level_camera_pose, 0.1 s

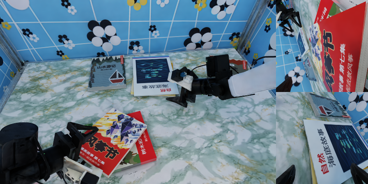R 118 490 442, -76 49 43, 25 -39 89, 93. L -149 440 195, 56 56 61, -35 83 -44, 93. Camera 542, -2 76 65, 100 3 0
R529623361424549543525461589093 L463610299556556561465583456093

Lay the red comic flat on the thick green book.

L463615299551565557458576451093
